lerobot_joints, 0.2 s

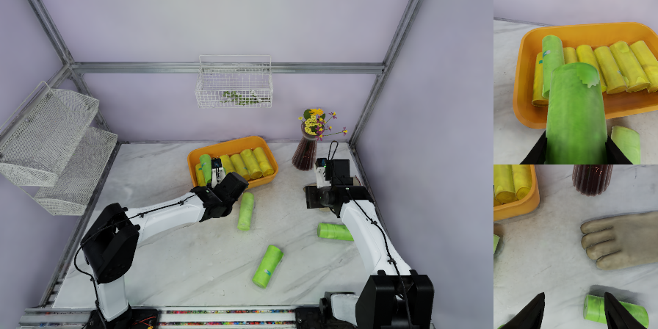R joints 0 74 59 -40 -2 -4, 336 -296 167, 55 4 -83, 7 -100 0, 58. L joints -48 110 79 -23 -41 -44, 397 27 141, 79 10 -61, 16 -99 4, 43. Camera -114 -58 883, 63 -1 -77, -1 -100 0
{"right_j1.pos": -0.3, "right_j2.pos": 73.7, "right_j3.pos": 58.6, "right_j4.pos": -40.5, "right_j5.pos": -2.1, "right_j6.pos": -3.9, "right_grip.pos": 61, "left_j1.pos": -48.1, "left_j2.pos": 109.6, "left_j3.pos": 79.2, "left_j4.pos": -22.7, "left_j5.pos": -41.1, "left_j6.pos": -44.0, "left_grip.pos": 46}

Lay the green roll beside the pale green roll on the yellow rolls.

{"right_j1.pos": -0.3, "right_j2.pos": 73.7, "right_j3.pos": 58.6, "right_j4.pos": -40.5, "right_j5.pos": -2.1, "right_j6.pos": -3.9, "right_grip.pos": 62, "left_j1.pos": -42.0, "left_j2.pos": 121.4, "left_j3.pos": 96.6, "left_j4.pos": -25.9, "left_j5.pos": -39.7, "left_j6.pos": -43.5, "left_grip.pos": 17}
